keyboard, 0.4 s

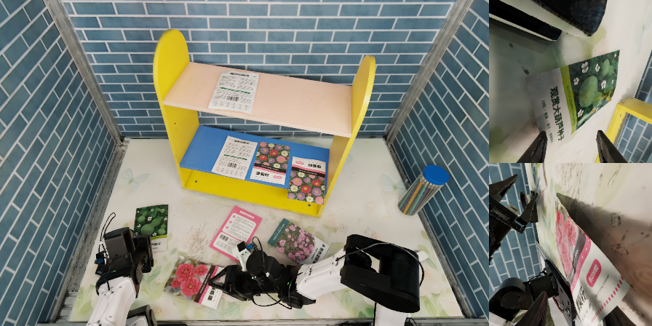R -68 835 248, -88 48 8, 48 88 -4, 49. L -299 843 370, -6 72 70, -9 -70 71, 49. Camera 882, 1 77 64, 100 -1 0

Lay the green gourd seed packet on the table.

R> f1
